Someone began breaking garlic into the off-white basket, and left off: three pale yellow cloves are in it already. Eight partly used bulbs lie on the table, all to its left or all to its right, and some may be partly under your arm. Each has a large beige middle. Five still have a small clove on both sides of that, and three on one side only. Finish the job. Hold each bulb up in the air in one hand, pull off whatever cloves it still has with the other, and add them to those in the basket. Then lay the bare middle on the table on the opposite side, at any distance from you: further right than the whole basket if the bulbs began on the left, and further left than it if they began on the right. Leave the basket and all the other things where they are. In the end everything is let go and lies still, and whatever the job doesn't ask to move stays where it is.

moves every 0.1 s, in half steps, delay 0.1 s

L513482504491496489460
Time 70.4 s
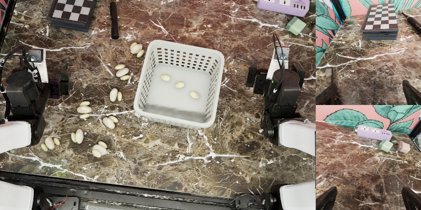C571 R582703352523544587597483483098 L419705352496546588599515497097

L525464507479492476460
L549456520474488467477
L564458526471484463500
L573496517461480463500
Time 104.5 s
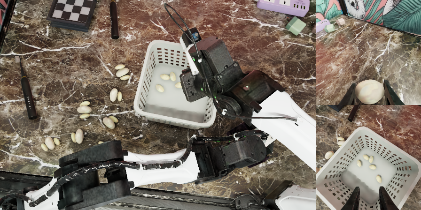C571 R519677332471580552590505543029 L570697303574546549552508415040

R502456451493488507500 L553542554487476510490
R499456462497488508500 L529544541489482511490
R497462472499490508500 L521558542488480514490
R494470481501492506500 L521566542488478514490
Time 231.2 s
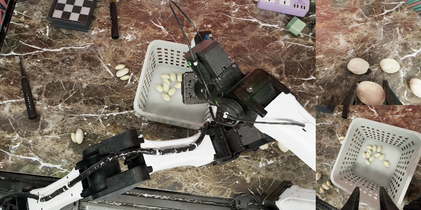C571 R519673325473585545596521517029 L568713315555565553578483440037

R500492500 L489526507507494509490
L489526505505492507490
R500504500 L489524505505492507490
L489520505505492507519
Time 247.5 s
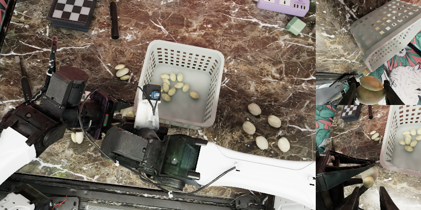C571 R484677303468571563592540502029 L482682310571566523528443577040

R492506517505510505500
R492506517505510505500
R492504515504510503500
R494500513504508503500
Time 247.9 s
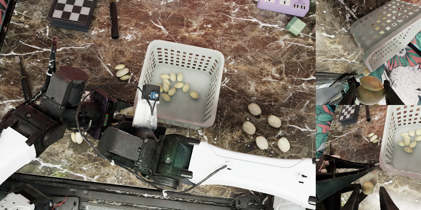C571 R483679305471570566592540499029 L482682310571566523528443577040

R495496509504504503500
R499494506
R499494504
R499496504
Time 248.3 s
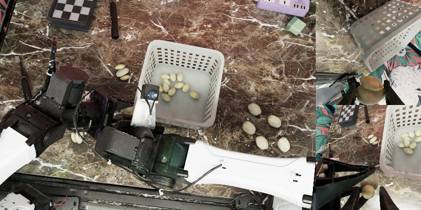C571 R483679306472569567592540497029 L482682310571566523528443577040

R499496504
hold
hold
hold
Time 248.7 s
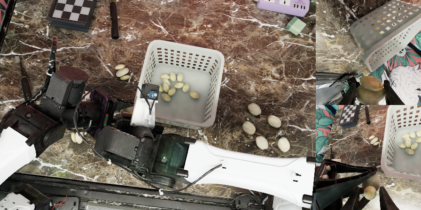C571 R482678307471568568591541497029 L482682310571566523528443577040

hold
R504502498
R504502498
R504502498
R504502498
R504502498
R504502498
hold
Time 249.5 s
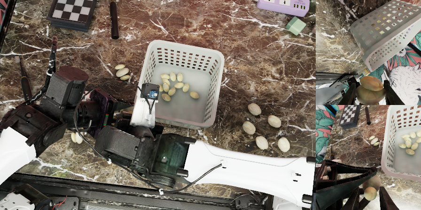C571 R482679307471568568591541497029 L482682310571566523528443577040

hold
hold
hold
R500498500500500500471
R500498500500500500471
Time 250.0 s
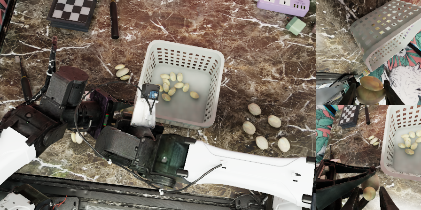C571 R482679307472568568591541497023 L482682310571566524528443577040

R498498498498500502485
R498498498498500502485
R498498498498500502485
R501490492 L500504502495510489490
R504482483 L501508506489520475490
R511470472 L503514508486528466490
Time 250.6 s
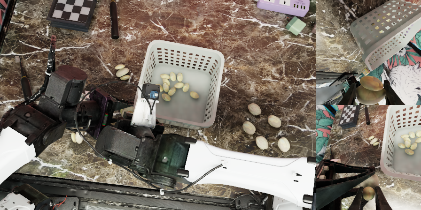C571 R482678307471568568591541497017 L482682309574564521528443577040

R518460466 L505520509485530462490
R521450455 L501520510492520471490
R520444453 L501516506497516478490
R534464482489502493490 L510500487509504489490
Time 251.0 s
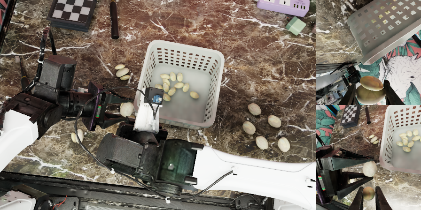C571 R484673302470568567591542497017 L481684313584553509526445579040

R553486505480502484490 L510494481518490498490
R562512531473500481490 L506496481521478503490
R564528544469498482490 L505490489523472505490
R558538543470494484490 L501494506521470507490
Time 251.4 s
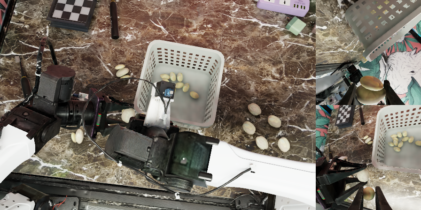C571 R492670304476574563592538492017 L482682308585550515524437574040

R551546540468488484490 L498506512538490515490
R549552536468486484490 L496512515557514521490
R547556536468486484490 L496516515574532527490
R545560535468484484490 L497516508584544530490
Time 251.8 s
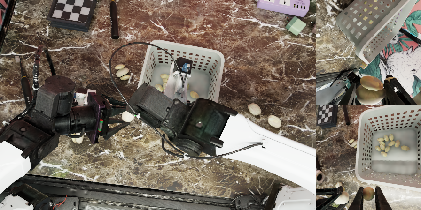C571 R502674314481582554594531485017 L482680309582551527526425561040

R541566535466484484490 L500516504591550533490
R539572535466484482490 L500514504593552533490
R532584530464484482490 L500512504595554533490
R526588527464484486490 L502512502597556534490
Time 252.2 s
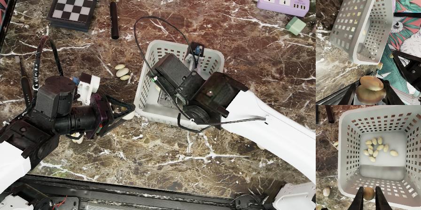C571 R512683323488591540596521482017 L482681310581551528550414512040

R521584526466484488490 L502512502595556533490
R512588519468486490490 L502512502597558534490
R503594512469486492490 L502512502599558534490
R497594508469488492490 L502512502597558534490
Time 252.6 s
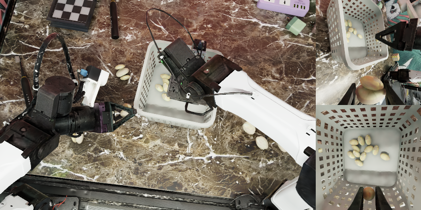C571 R517694327493596528598513482017 L482681310581551528558425467040

R493598505477490497490 L502512502605562537490
R490600503486492500490 L502512502616568540490
R488576501492494503490 L502510502593556533490
R490566501492496503490 L502510500601560536490
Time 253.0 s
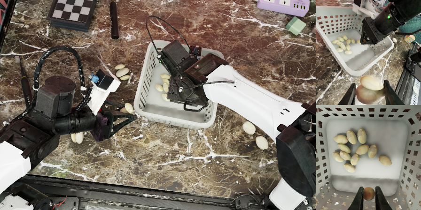C571 R518706328496598519598507484017 L482681310581551528551462423040

R488556503494496503490 L502510500612568538490
R492546501494496503490 L502510500626576545490
R496538497492496501490 L502510500635582548490
R497528494492498501514 L502510500599560534490
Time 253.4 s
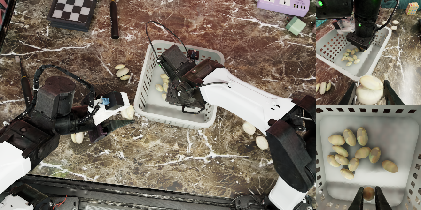C571 R517712329494598520598509485017 L482680310581551528523516404040

R497526494492498501514 L504510500563538522490
R499526492490498499512 L504510500533520510490
R501526490490498499500 L502510500517510506490
R501524490492498497500 L502510500508506503490
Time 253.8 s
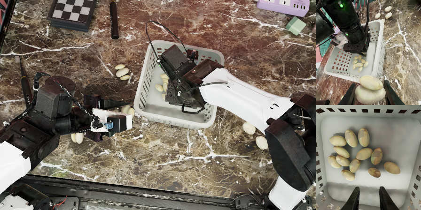C571 R516713329494598519598509485029 L482680310581551528501548412040

R501514492494498499500 L502510500504504501490
R501476494 L502510500
R501444496 L502508498
R500414496503494508500 L502506500
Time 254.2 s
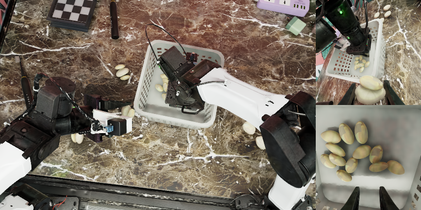C571 R517715328495599515599508485029 L482681310581551529498551414040

R492388499512488519500 L502504500
R494388499515486522500
R485386490518482528500
R477396481518480530500
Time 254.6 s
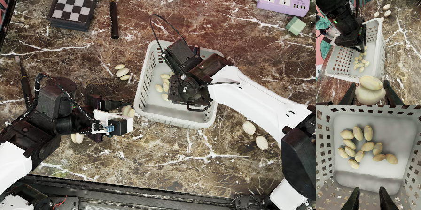C571 R516703327487597518598515490029 L482681311581551528498551414040

R477410477515480526500
R467418464518480528500
R456424457520478530500
R456434455520480528500
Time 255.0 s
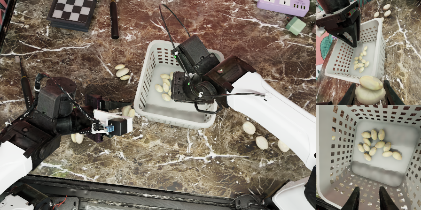C571 R514691325473593524596528499029 L482681311581551528498551414040

R441434451522478532500
R436436452524478533500
R438442453524482531500
R434440454527482535500
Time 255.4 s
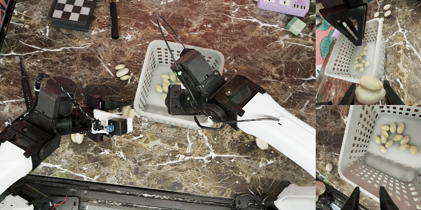C571 R508685316460588527592538513029 L482681311581551528498550414040

R432436454527486537500
R436438458527488537500
R439436465527490537500
R449438476527492537500
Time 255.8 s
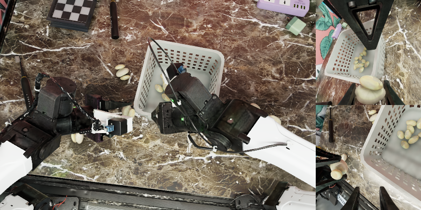C571 R499681307446579529584547527029 L482681311581551528498550414040

R456442483524496533500
R462444489522496532500
R467446494519498526500
R472456503515502522500
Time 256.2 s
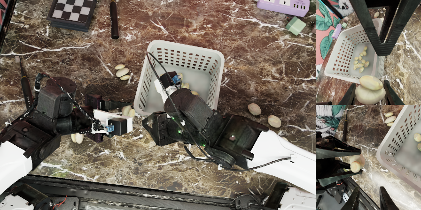C571 R494679302437571531577553535029 L482681310581551528498550414040

R473464507512502519500
R475472511510504515500
R475478511508502513500
R475486511505502511500
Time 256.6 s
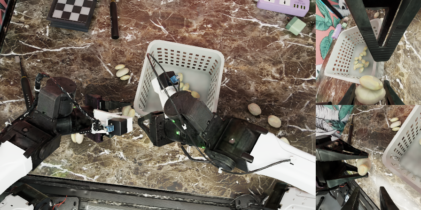C571 R492677303434567533575555537029 L482681310581551528498550413040

R477486509505502509500
R481482506505502509500
R484478504505502509500
R486474504505502509500
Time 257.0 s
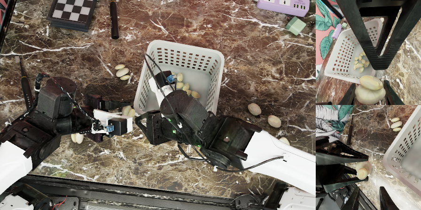C571 R490679304434567533575555537029 L482681310581551528498550413040

R486474502505502509500
R486474502505502509500
R488476503505502509500
R492480503503502508500
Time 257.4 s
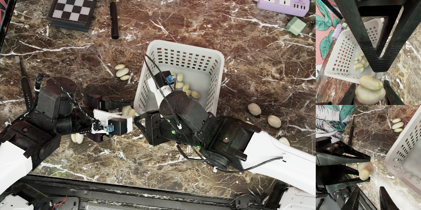C571 R489678304433566534574556538029 L482681310581551528498550413040

R495484505503502506500
R498488502
R498490500
R500492500
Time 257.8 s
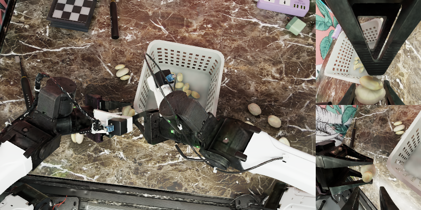C571 R489677304432564535573557538029 L482681310581551528498550413040

R500492498
R500492500
R500492500
R500494500
R500496500
hold
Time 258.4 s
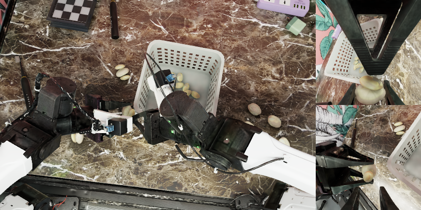C571 R489676304432564536573557538029 L482681310581551528498550413040

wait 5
R491506505498502502500
R485512508
R479516513499502504500
R477522513496504502500
R479524513
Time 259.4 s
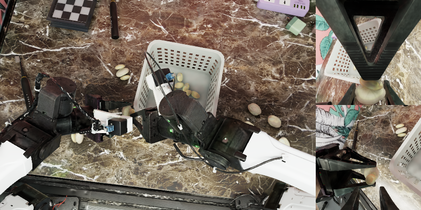C571 R487676305430562536572559537029 L482681310581551528498550413040

R481522510496504502500
R481520510
R481520510499502504500
R485522508
